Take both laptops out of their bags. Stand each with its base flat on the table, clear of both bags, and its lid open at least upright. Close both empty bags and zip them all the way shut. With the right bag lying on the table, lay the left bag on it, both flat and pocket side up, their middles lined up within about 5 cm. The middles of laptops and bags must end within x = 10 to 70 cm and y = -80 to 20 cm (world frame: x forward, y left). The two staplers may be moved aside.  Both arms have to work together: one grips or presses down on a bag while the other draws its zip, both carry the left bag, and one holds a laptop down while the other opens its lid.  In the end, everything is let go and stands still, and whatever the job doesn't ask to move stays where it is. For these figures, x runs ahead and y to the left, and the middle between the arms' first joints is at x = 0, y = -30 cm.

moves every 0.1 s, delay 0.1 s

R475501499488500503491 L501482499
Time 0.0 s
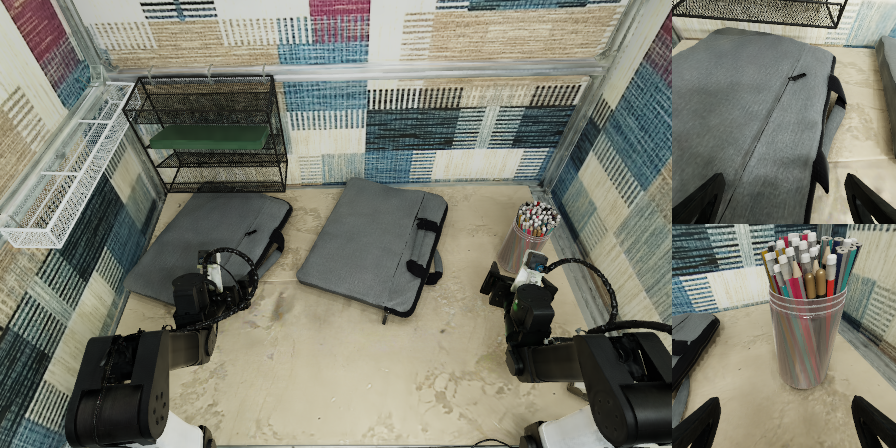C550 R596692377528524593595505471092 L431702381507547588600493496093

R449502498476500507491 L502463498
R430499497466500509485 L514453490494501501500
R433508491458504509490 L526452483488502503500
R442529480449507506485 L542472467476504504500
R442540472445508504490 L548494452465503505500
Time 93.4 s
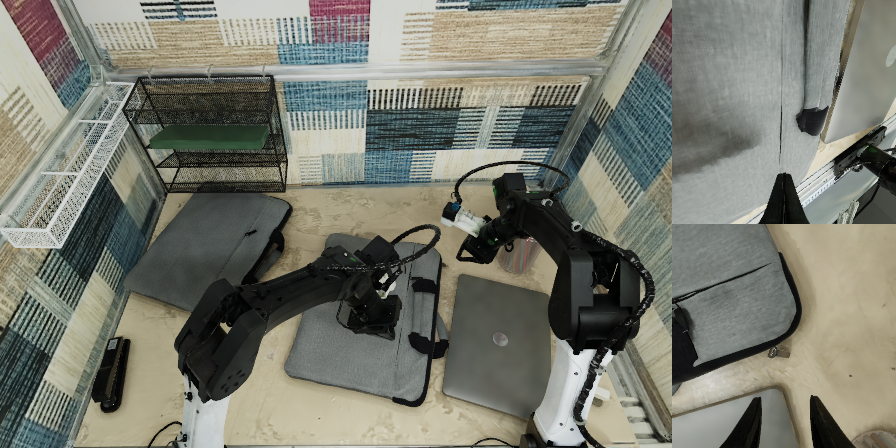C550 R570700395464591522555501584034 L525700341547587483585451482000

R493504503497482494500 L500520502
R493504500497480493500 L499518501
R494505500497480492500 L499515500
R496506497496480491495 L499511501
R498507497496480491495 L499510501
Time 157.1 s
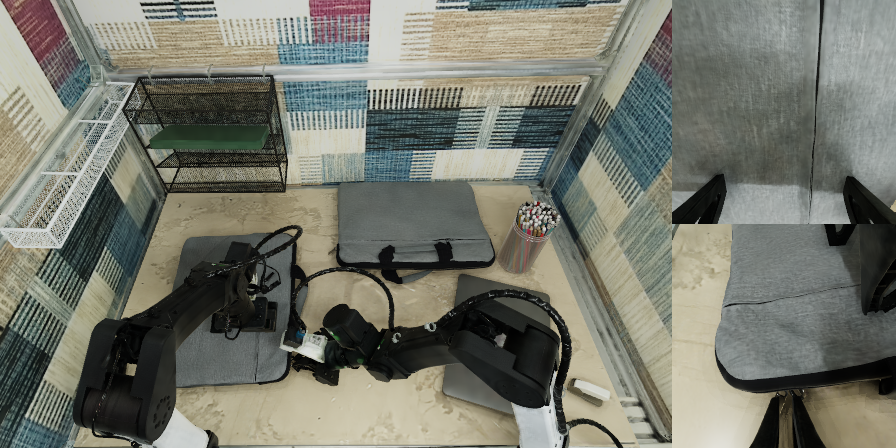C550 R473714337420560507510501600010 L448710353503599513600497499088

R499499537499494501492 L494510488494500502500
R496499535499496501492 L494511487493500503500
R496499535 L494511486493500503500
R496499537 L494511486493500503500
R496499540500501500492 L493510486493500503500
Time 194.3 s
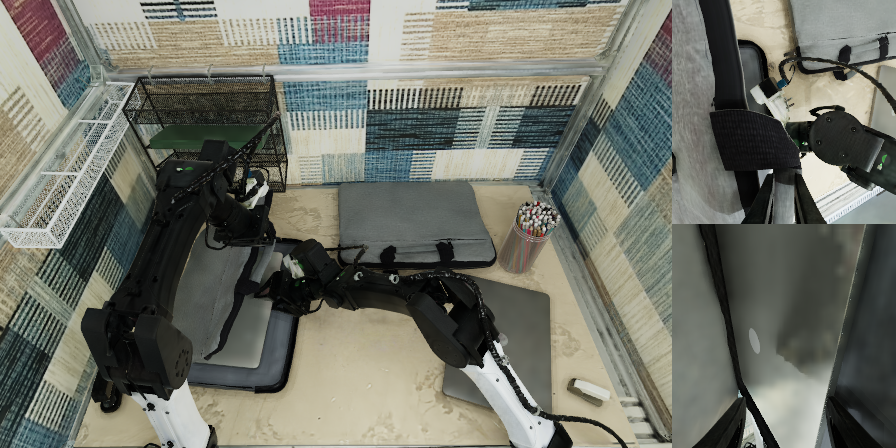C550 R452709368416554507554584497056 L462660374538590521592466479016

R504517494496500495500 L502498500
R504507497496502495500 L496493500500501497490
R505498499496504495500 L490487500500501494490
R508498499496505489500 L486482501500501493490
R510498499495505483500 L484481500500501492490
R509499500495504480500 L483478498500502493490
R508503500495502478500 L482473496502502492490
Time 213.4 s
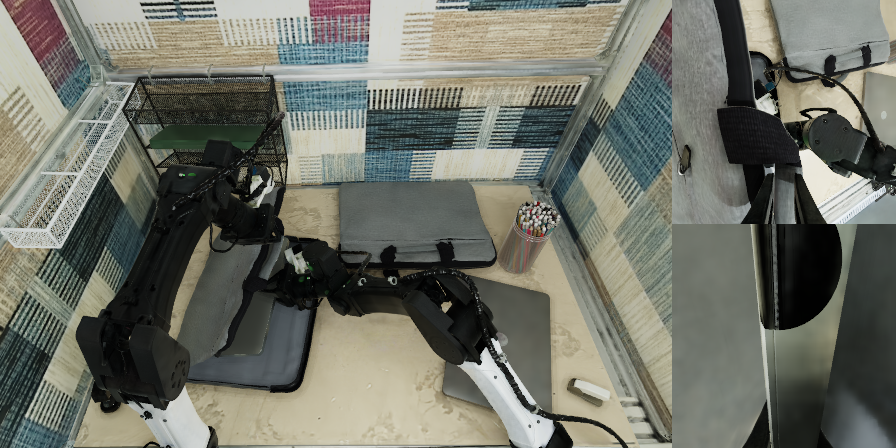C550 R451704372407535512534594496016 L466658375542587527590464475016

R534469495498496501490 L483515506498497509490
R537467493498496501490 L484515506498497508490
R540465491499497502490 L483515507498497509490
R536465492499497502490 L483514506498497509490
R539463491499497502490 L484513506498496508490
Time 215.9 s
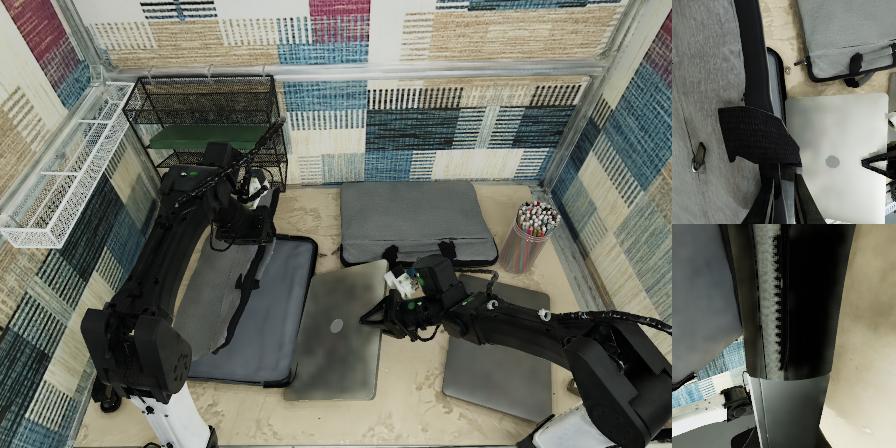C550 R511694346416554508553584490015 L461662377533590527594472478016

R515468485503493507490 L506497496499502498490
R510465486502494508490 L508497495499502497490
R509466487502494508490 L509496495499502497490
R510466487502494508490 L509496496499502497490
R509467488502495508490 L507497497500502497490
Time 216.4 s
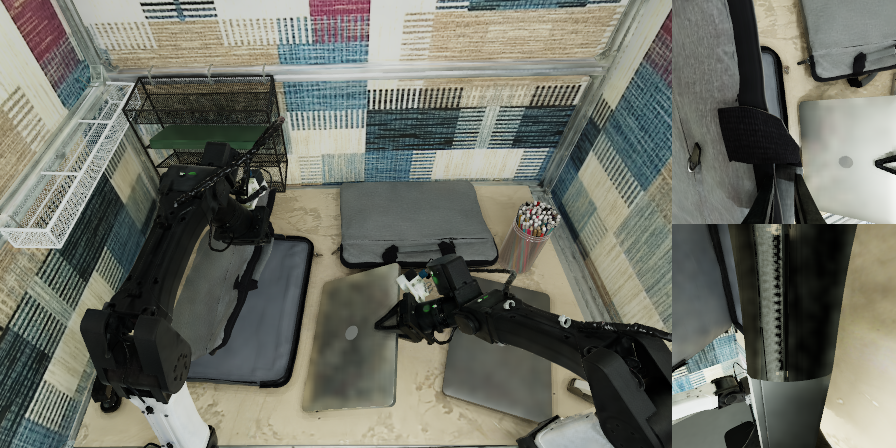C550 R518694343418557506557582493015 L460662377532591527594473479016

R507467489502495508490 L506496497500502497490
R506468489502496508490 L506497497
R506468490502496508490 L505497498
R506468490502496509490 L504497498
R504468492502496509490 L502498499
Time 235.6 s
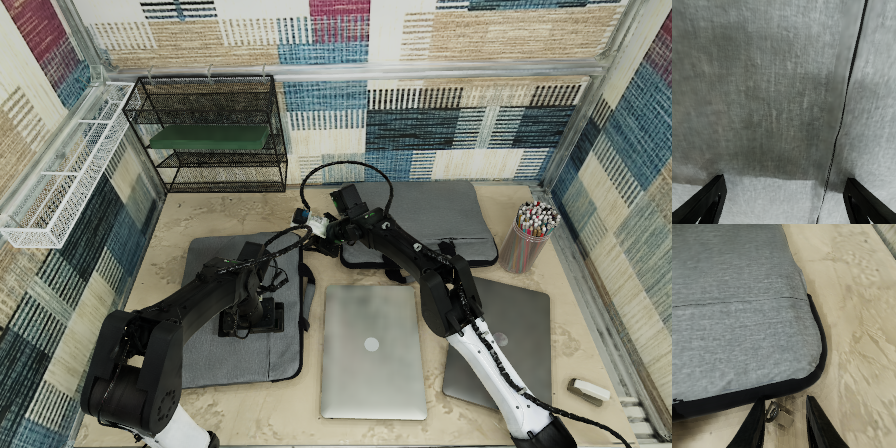C550 R473712413425563520515486598029 L451710350500600506600500508087

L501508503
L501508503
R500502501 L501508503
R501503501 L501508503
R501505501 L501508503
R501507500 L502508503
R502509500 L501508503
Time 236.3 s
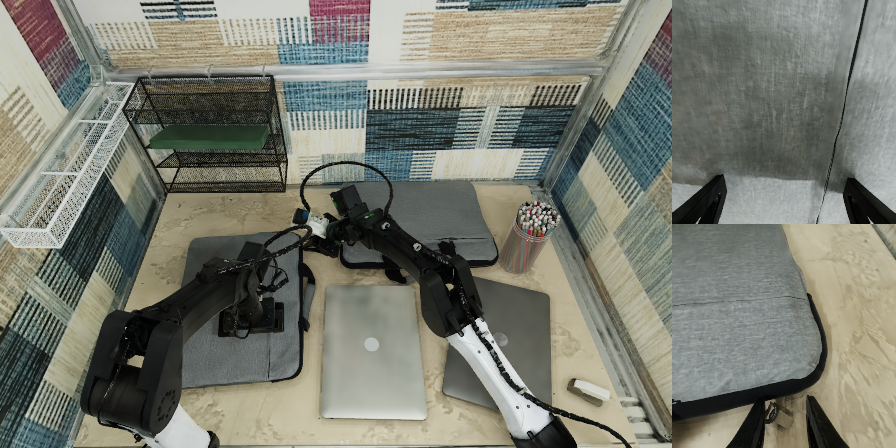C550 R473713413424562521515485598029 L451710350500600506600500508087

R502509500 L501508503
R502505501 L501508503
R501503501 L501508503
R501503501 L501508503
R501503500 L501508503
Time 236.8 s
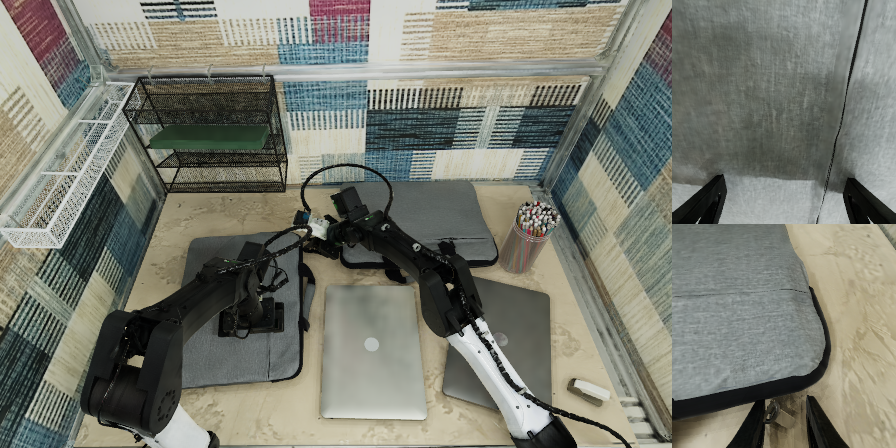C550 R474714413425562521515486598029 L451710350500600506600500508087

R501503500500500500472 L501508503
R501503500500500500472 L501508503
R501504499499500499490 L501508503
R501504498499500499491 L501508503
R501503499499500499491 L501508503
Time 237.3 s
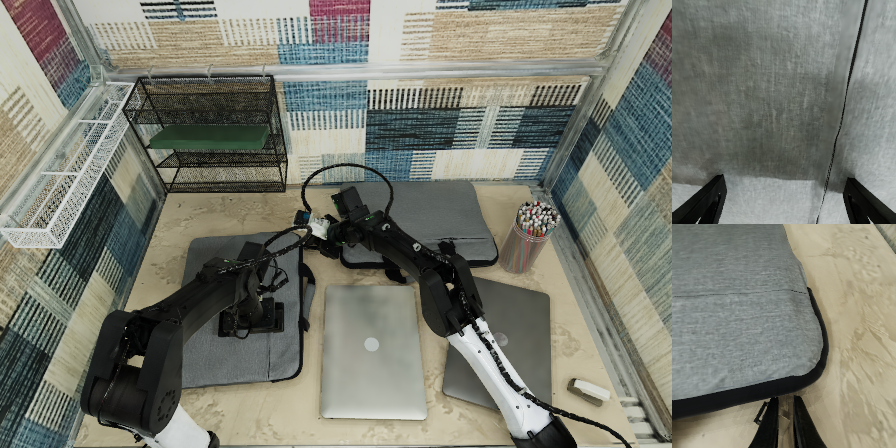C550 R474714413424562521515486598011 L451710350500600506600500508087

R501503499 L501508503
R501503499 L501508503
R501503499 L501508503
R501503499 L501508503
R501503499 L501508503
R501503499 L501508503
R501503499 L501508503
R501503499 L501508503
R501503499 L501508503
R501503499 L501508503
R501503499 L501508503
R501502499 L501508503
R501502499 L501508503
R501503499 L501508503
R501502499 L501508503
R502502490494500497491 L501508503
R504501480489500494491 L501508503
R505501471486500492491 L501508503
R506501466484500491491 L501508503
R507500462486498493491 L501508503
R507499459490496495491 L501508503
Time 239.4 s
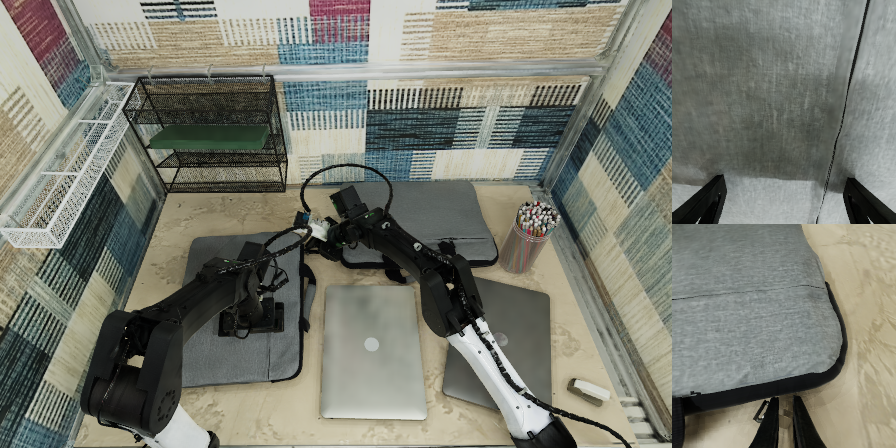C550 R475714408427567514514494599010 L451710350500600507600500507087

R507499458493495497491 L501508503
R505498461496494499491 L501508503
R502498463498493501492 L501508503
R501498462498493501492 L501508503
R500498460498492502492 L501508503
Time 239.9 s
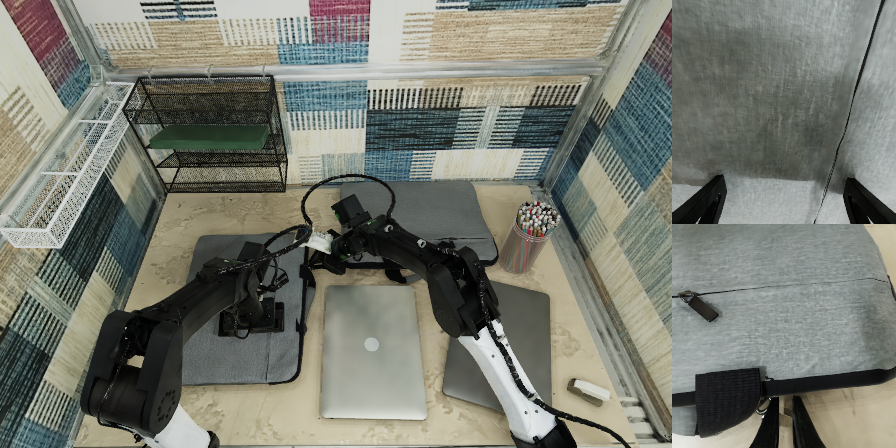C550 R478714396429570508510499600010 L451710350500600507600499507087

R498497458498492503492 L501508503
R497497457498492505492 L501508503
R495497455498492506492 L501508503
R493497465498493506492 L501508503
R491497474498494505492 L501508503
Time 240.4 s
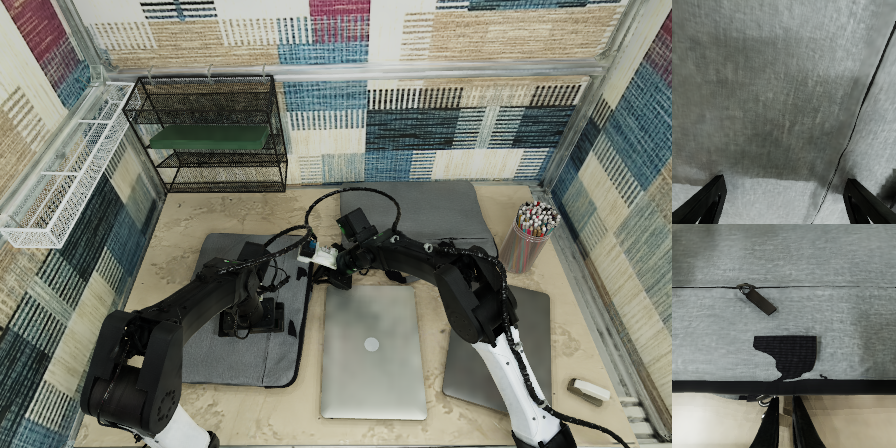C550 R481714385428569505506499600010 L451710350500600506600499507087

R489497481498495505492 L501508503
R490497482498495504492 L501508503
R490497482498495504492 L501508503
R490497482498494504492 L501508503
R490497484498494504492 L501508503
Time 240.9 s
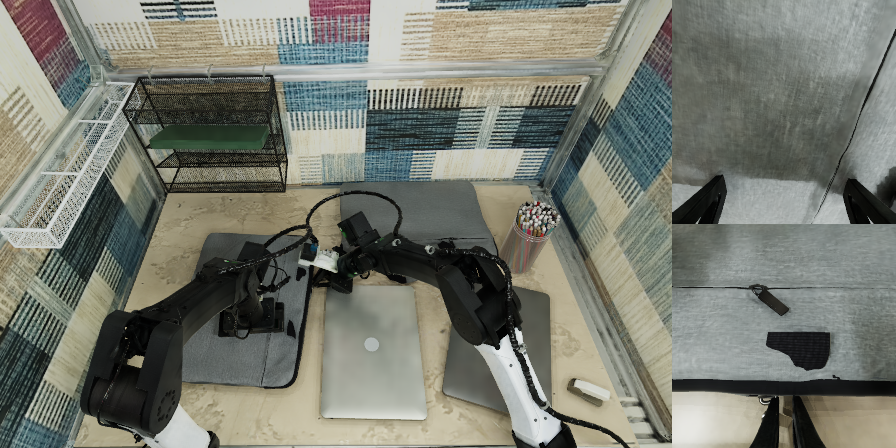C550 R481714383427568505506499600010 L451710350500600506600499507087

R491497486498495503492 L501508503
R491497487498495503492 L501508503
R491497489498496503492 L501508503
R492497491499497502492 L501508503
R492497492499497502492 L501508503
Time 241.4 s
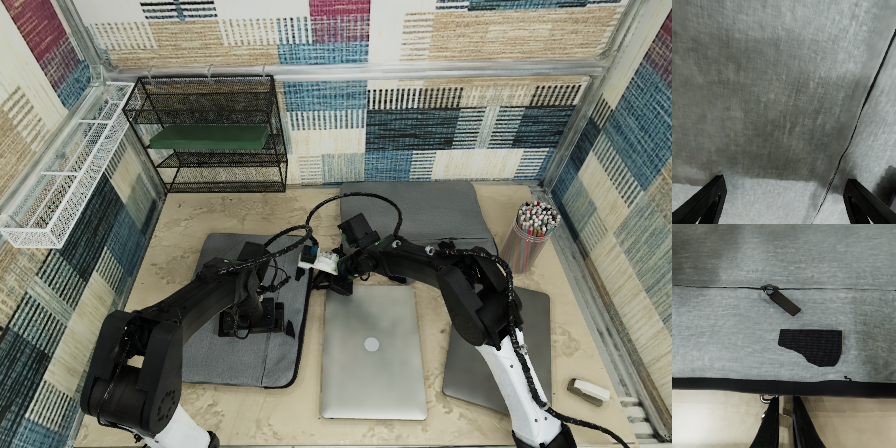C550 R481714382426568503504500600010 L451710350500600506600500507087

R493497492499497502492 L501508503
R494497495 L502508503
R496497497 L503508503
R497497498 L503508503
R497497499 L502508504
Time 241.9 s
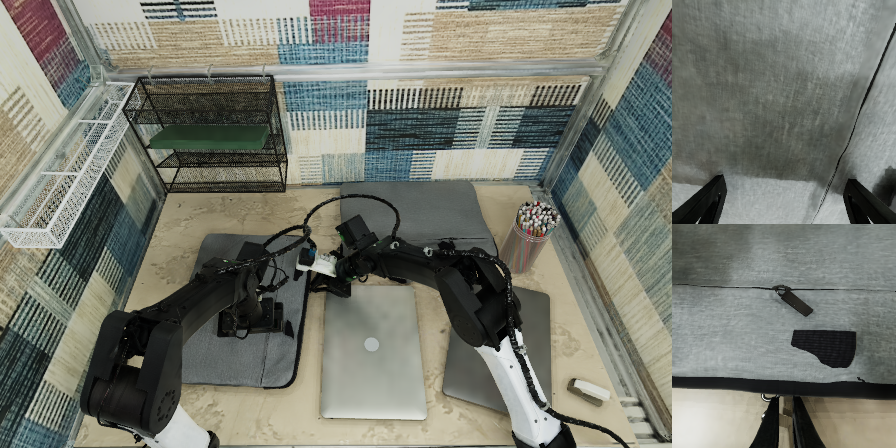C550 R479714380426567501502500600010 L450710350500600506600500508087

R497497499 L502508504
R497497500 L503508503
R498497500 L503508503
R498497500 L503508503
R498497500 L502508504
R498498500 L503508503
R498498501 L503508503
R498498501 L503508503
R498498501 L502508504
R498498501 L503508503
R498498501 L503508503
R498498491500503502492 L503508504
R499498480500505504492 L502508503
R500499471500507504492 L503508503
R501499467500508503492 L503508503
R502499469500510502492 L503508503
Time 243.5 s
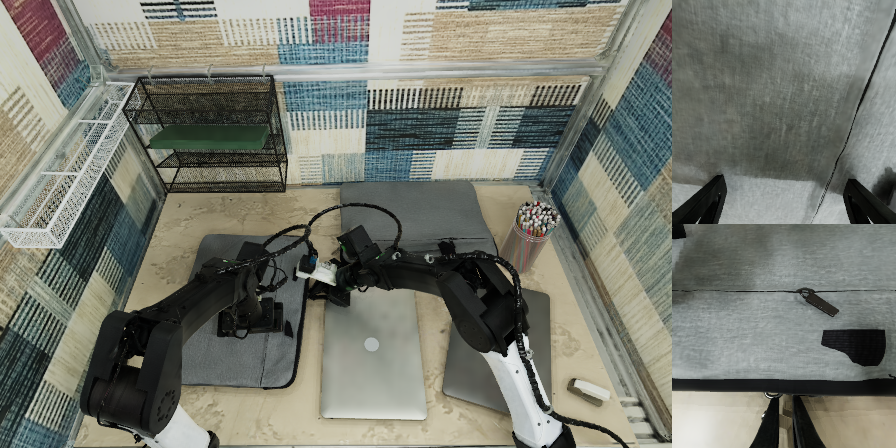C550 R478714373422563503505501600010 L450710350500600506600500508087

R502499470501511502492 L503508504
R502499471501510501492 L503508504
R502499473501508501492 L503508504
R502499474501506501492 L503508503
R502499474502506501492 L503508503
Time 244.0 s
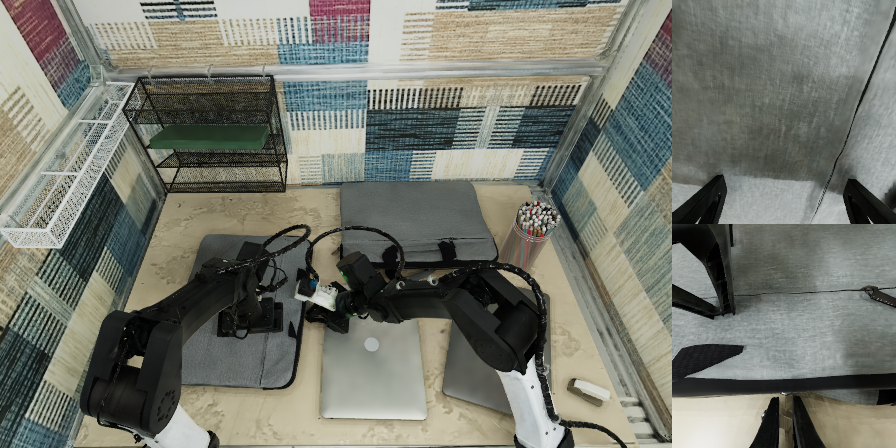C550 R478714358420560507510502599010 L450710350500600506600500508087

R502499475502506501492 L502508504
R502499476502506501492 L502508503
R502499478502506500492 L503508503
R503499481503508499492 L503508503
R504499484503511499492 L503509503
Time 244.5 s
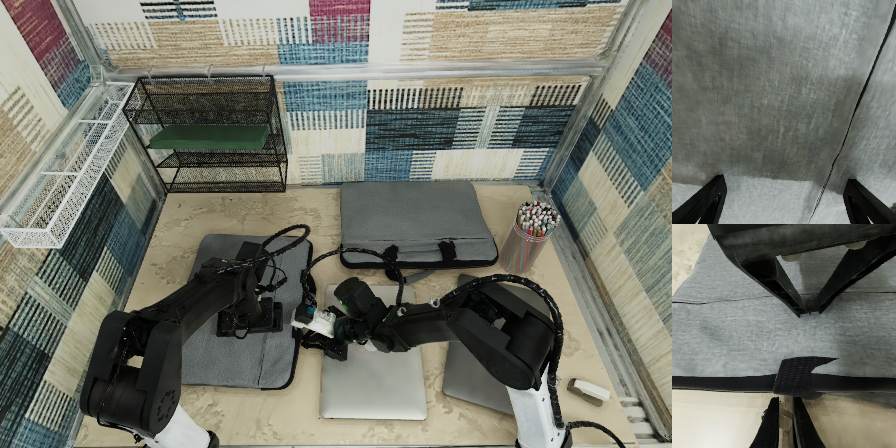C550 R475714342419558503506503600010 L450710350499600507600500508087

R505499488503514499492 L503509503
R507499493503519498492 L503509502
R507499497503523498492 L503509502
R508499501503529498492 L504509502
R509499504503534498492 L504509502
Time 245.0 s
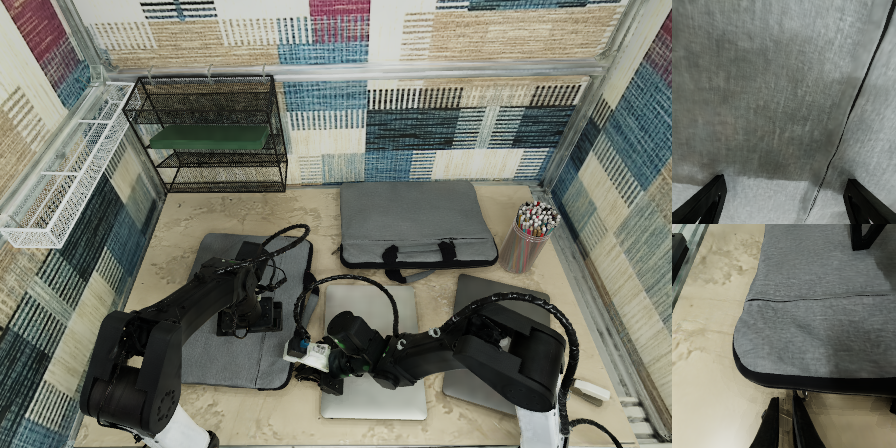C550 R473714324419558504507504600010 L450710351499600507600500508087

R511499518504532498492 L504509501
R516499531504528498492 L504509502
R519499537504523498492 L503508502
R519499537504520498491 L503509502
R519499537504519497491 L503509502
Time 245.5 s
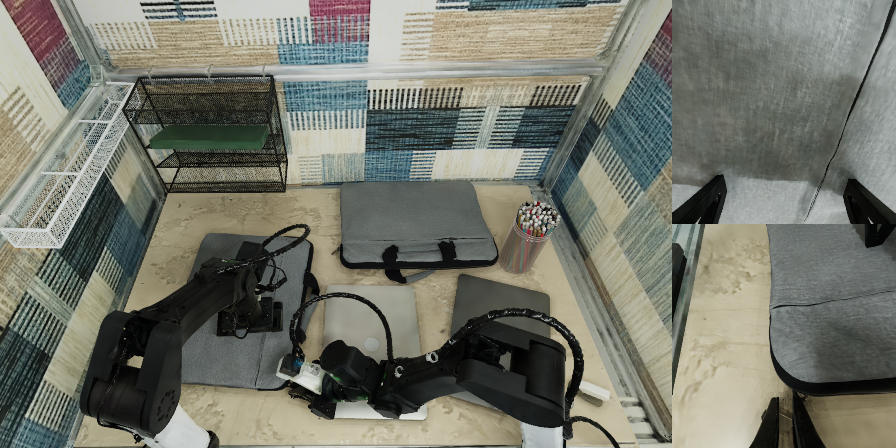C550 R471714320419558512518504598010 L450710351500600507600500508087

R518499537504518497491 L503508502
R516499534505517497491 L503509502
R513499530505514498491 L502509502
R510500526505512498491 L501509501
R508500521505510498491 L501509500
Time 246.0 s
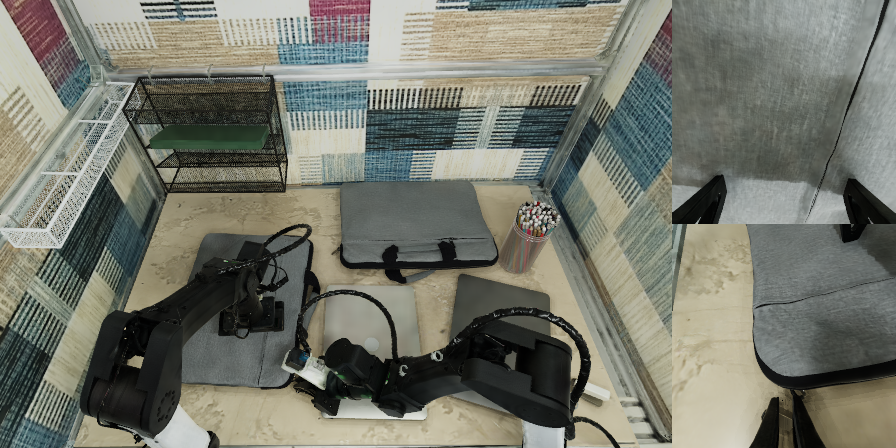C550 R474714324421559519527505596010 L451710351501600508600499507087

R505500516505507498491 L500509500
R504500512505505498491 L500509499
R503500509505503498491 L500509499
R502500507505502498491 L500509499
R501500506505501498491 L500509499
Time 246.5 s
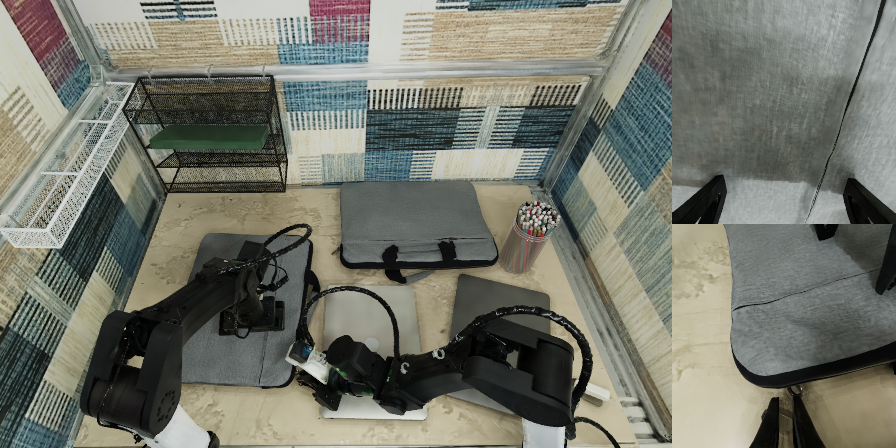C550 R475714326423559523532505595010 L451710351501600508600499507087

R501500505505500498491 L500509499
R500499504504500499491 L500509498
R500499503504500499491 L500509498
R499499502503499499491 L500509498
R499499502 L500509497
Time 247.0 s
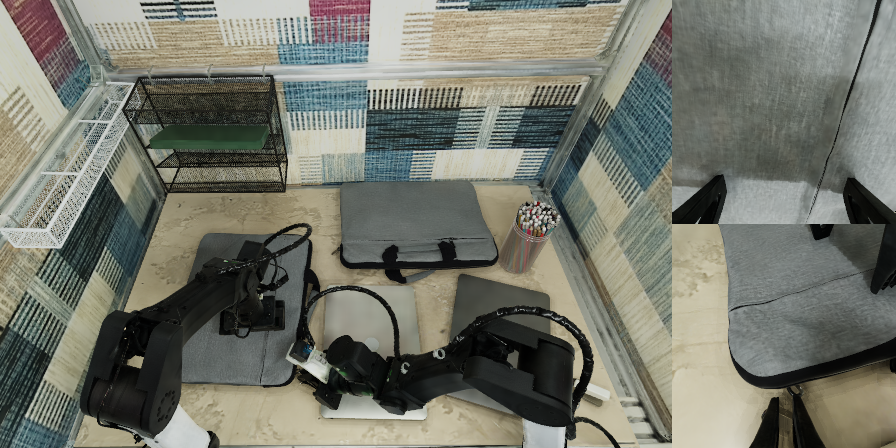C550 R476714327424559525533503594010 L451710352501600509600498507087

L500509497
L500509497
L500509497
R499499497500508500492 L500509497
R498499493499515499492 L500509497
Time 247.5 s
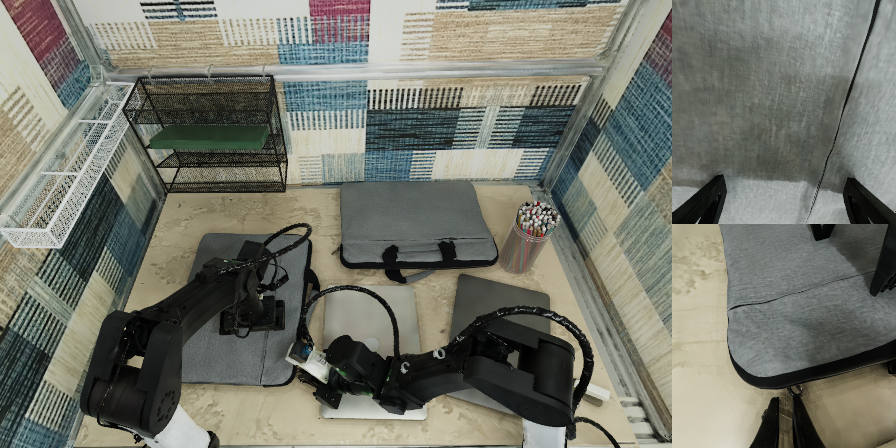C550 R476714328424560527534500594010 L451710352501600509600498507087

R497500490498521499492 L500509497
R496500488498523498492 L500509497
R494500486497524498492 L499509496
R492500485496524498492 L499509497
R490501486496525499492 L500510497
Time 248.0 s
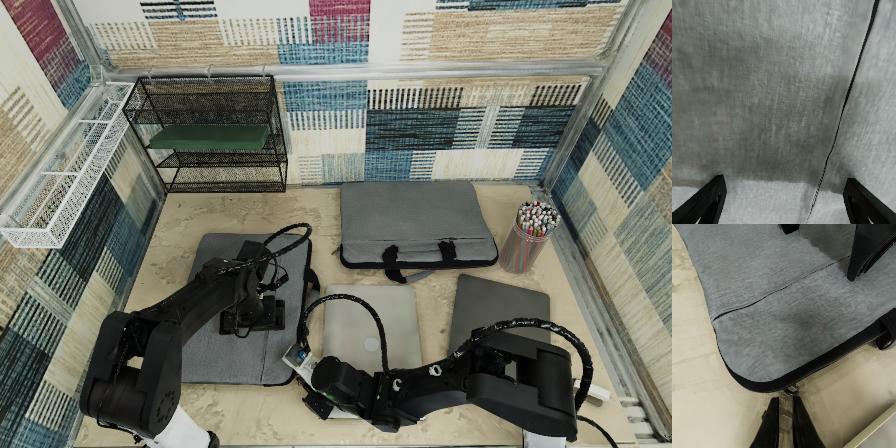C550 R475713325438563546559498581010 L451710352501600509600498507087

R488502487496525500492 L500510497
R486502488496525501492 L500510497
R484502488495525502492 L500510497
R480501489491522506492 L501510497
R478501489488520509492 L502510497
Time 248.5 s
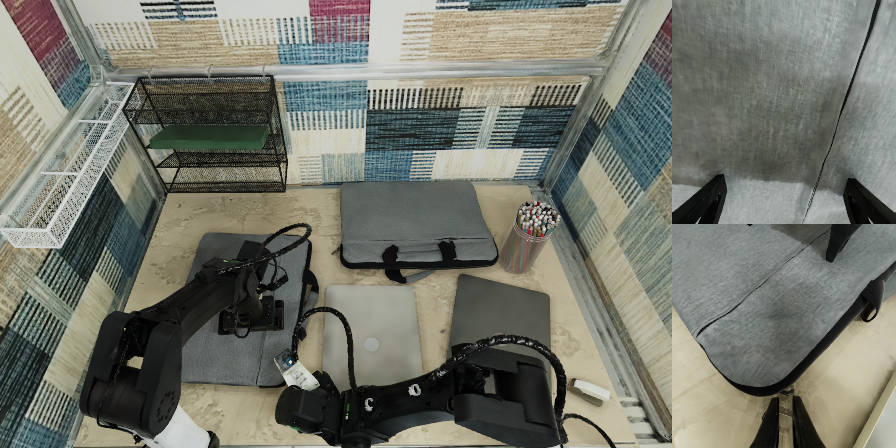C550 R472714323455567560578497562010 L451710352500600509600500507087

R475501490487517511492 L503509497
R469500490486515513492 L503509497
R465500490486512513492 L503509496
R461500489485511514492 L503509495497501500500
R458500488485510515492 L503509494497501500500
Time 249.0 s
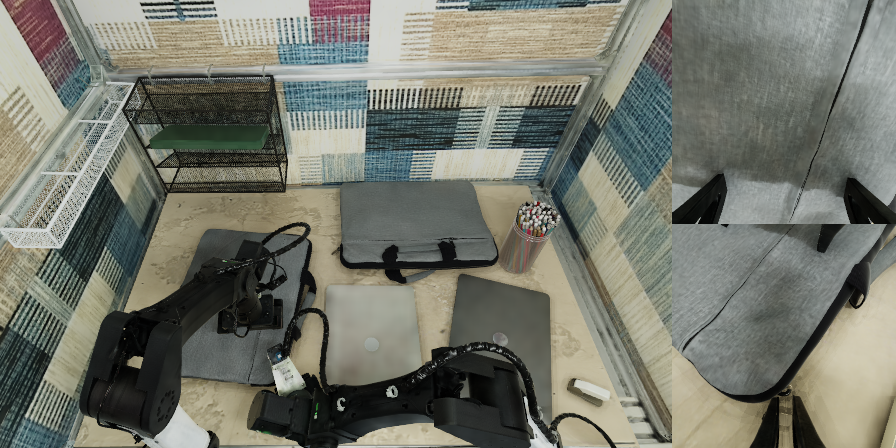C550 R467714323467572562589502545010 L450710353499599511600500508087

R456500488484510516492 L503509493496501499500
R461500487486508516492 L503509492496501499500
R467500486487505517492 L504509491495501499500
R471500485489503517492 L504509491495501499500
R472500486490502517492 L504509490495501499500
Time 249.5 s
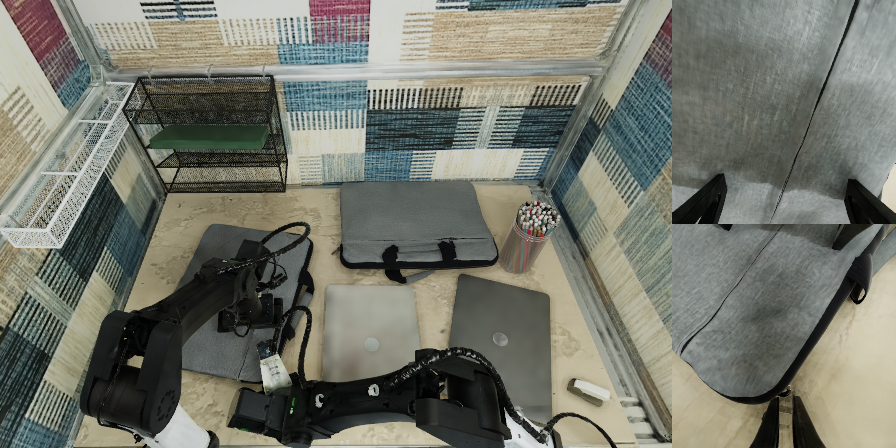C550 R463714324472574561592503539010 L450710354499599512600500508088

R471500485490502517492 L504508490495501499500
R472500485490502517492 L504508490495501499500
R472499487490502516492 L504508490495501499500
R474499489491502515492 L504508491495501499500
R476499490493501513491 L504508491495501499500
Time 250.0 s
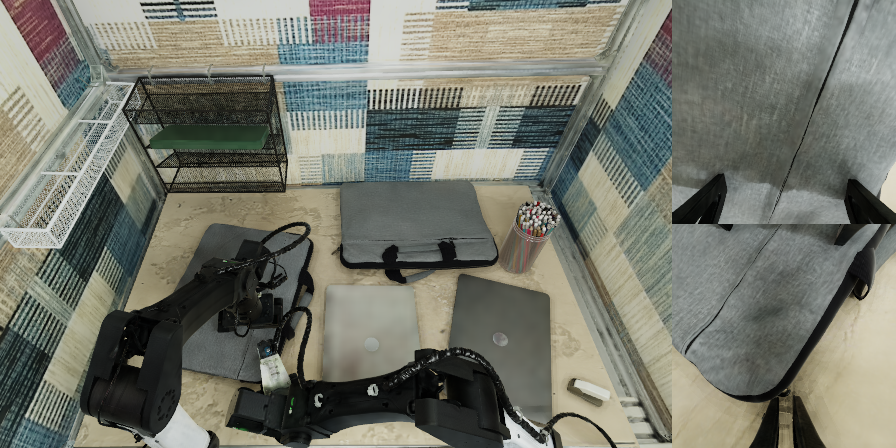C550 R461714322470575558593509536010 L450710354498599512600501508088

R482499492495500511491 L504508490495501498500
R487499496497500508491 L504508490495501498500
R492499500499500505491 L504508490495501499500
R498500502 L504508490495501498500
R502500503 L504508490495501498500
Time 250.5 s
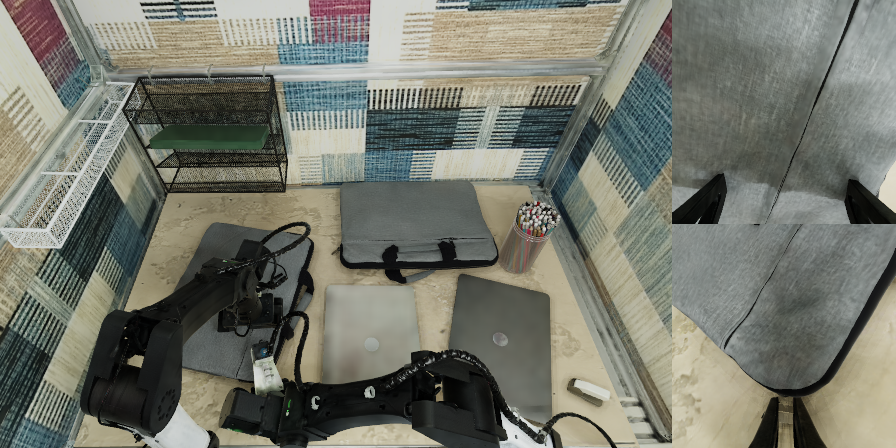C550 R455714320461575553591522536011 L450710354498599513600501508088

R504500504502501499491 L504508490495501498500
R505500504502501498491 L504508490495501499500
R505500503502501498491 L504508490495501498500
R505500503502501498491 L504508490495501498500
R505500503502501498491 L504508490495501498500
R505500503502501498491 L504508490495501499500
R505500503502500498491 L504508490495501499500
R504500503502500498491 L504508490495501498500
R506501501502500498491 L506509492495499498500
R507501499502499497491 L508509495495498498500
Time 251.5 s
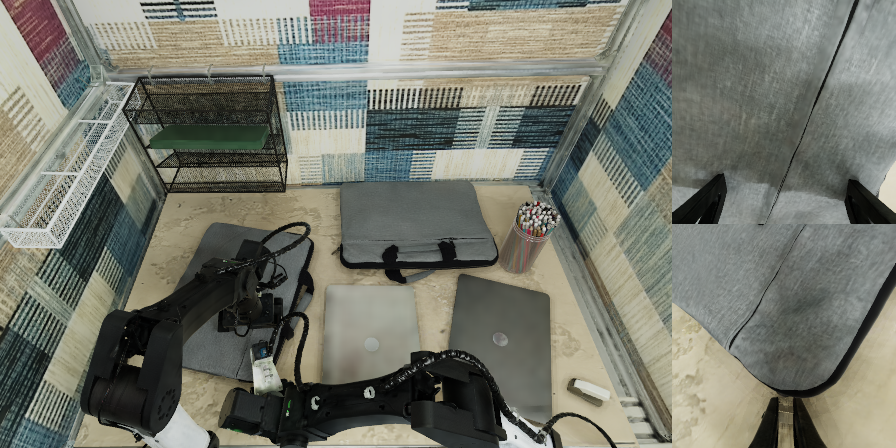C550 R455714320461575553591523535011 L450710354498599512600501508088

R509502499502499497491 L511509495495496498500
R511502499501499496491 L513509496495494498500
R513502499501498496491 L515509494496493498500
R514502499501498495491 L516509493496493498500
R515502498500497494491 L517509492496492498500
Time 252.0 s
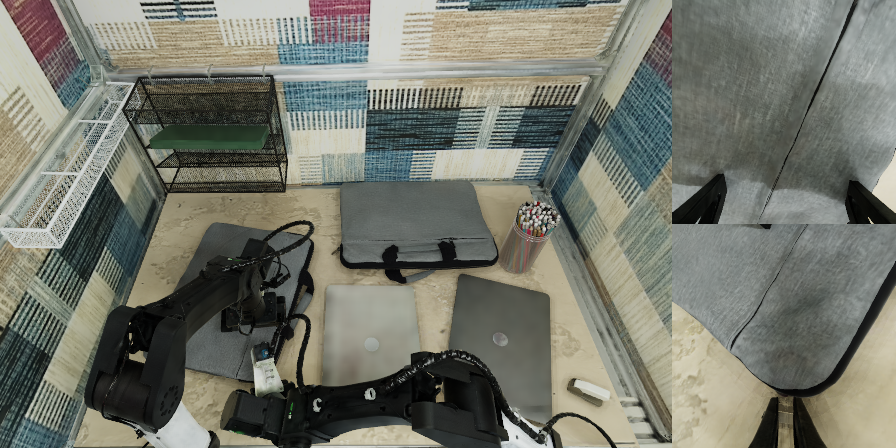C550 R455714320458573555590525536011 L452710354497599512599502513088

R516503498500497493491 L518509492496491497500
R517503498500496492491 L518509492495490496500
R517503498500496492491 L519509492495489496500
R515503498500495492491 L520509492495489496500
R514503498500494491491 L522509492496489496500
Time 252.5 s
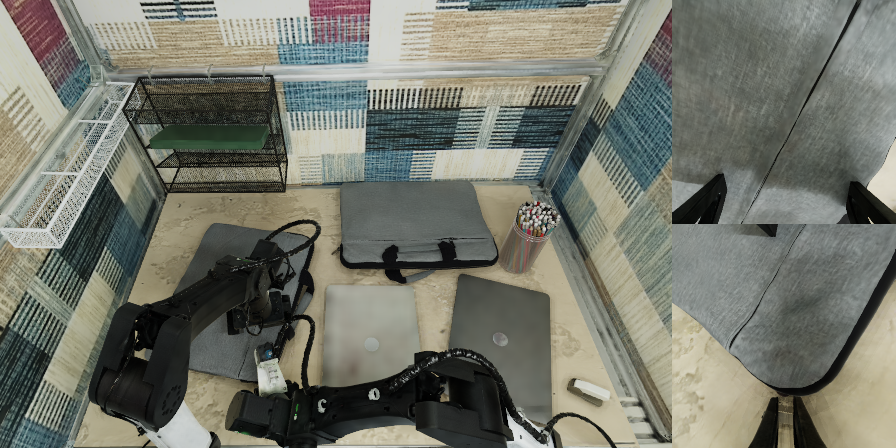C550 R456714320458572555590525536011 L454710354495599511598503522088

R513503497499494491491 L520509493496492496500
R512503497499494491491 L517509494496495496500
R512503496499495492491 L514509495496497496500
R512503496499495492491 L513509495496498496500
R511503496499495492491 L513509495497499496500
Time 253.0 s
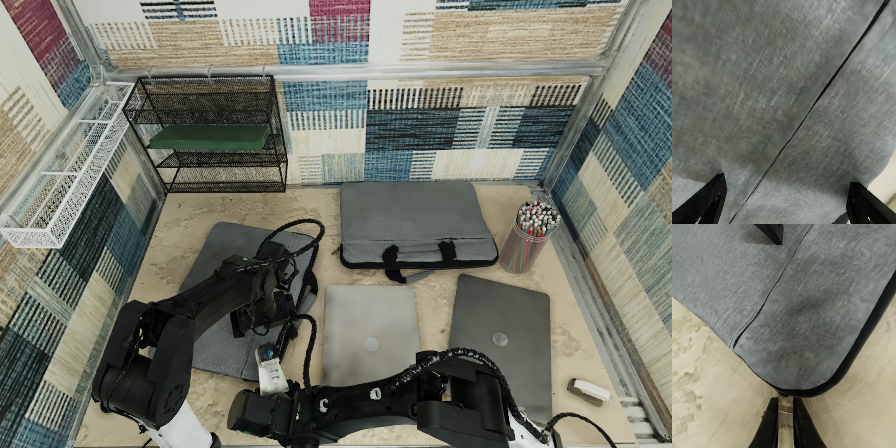C550 R457714320458572555590525537011 L456710353494599510595503530088

R510503496499496492491 L513509495497500496500
R510503496499497493491 L512509495497500496500
R509503497500498494491 L512509495497500496500
R508503499500499495491 L511509495497500496500
R507503500500500496491 L510509495496501496500
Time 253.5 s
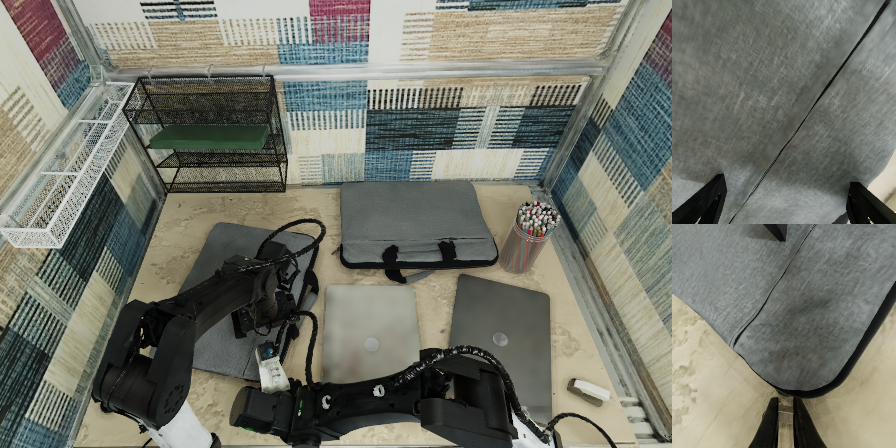C550 R458714320459574552589522540011 L457711353494599510595502531088

R506503500500500497491 L510509495496501496500
R504503499 L510509496496501496500
R503503499 L510509496496501496500
R502503499 L510509496497501496500
R502502499 L509509496497501496500
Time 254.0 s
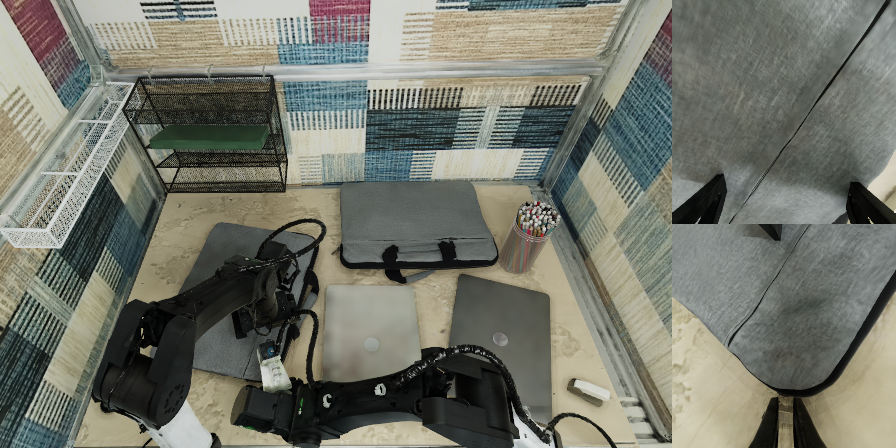C550 R460714320460575552590520540011 L457711353494599510595502531088

R501502499 L509509496497501496500
R501502499 L509509496497501496500
R501502499 L509509496497501496500
R501502499 L509509496497501496500
R501502499 L509509495497501496500
R501502499 L509509496497501496500
R501502499 L509509496497501496500
R501502499 L509509496497501496500
R501502499 L509509496497501496500
R500499499500500499515 L509509496497501496500
R500497499500500499515 L509509496497501496500
R500497499500500500512 L505501498497501496500
R494493501500501503500 L500494500497501496500
R501480496501501504500 L500479500497501496500
R508468490501501505500 L502464500497502496500
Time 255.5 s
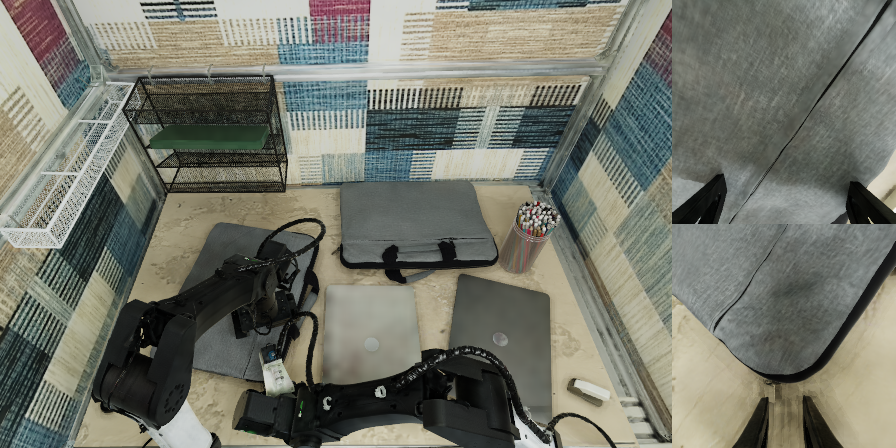C550 R462715318464578552590515540024 L457710353495599509595501531088

R516459491498502510505 L501458496500503499494
R517453496496503517505 L499456492504504500494
R520457512490505530515 L495464483507506501481
R519462522485505540513 L493470478510509502484
R515464530481505549519 L492479474511511503477
